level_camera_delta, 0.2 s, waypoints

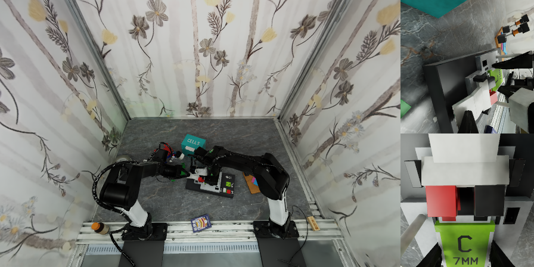R 67 849 367, 3 100 -1, 21 0 98, 54. L -69 844 393, 85 53 6, 52 -81 -28, 0. Camera 908, 0 78 63, 100 0 0

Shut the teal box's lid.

R492501504501499502494 L500500500500500500501
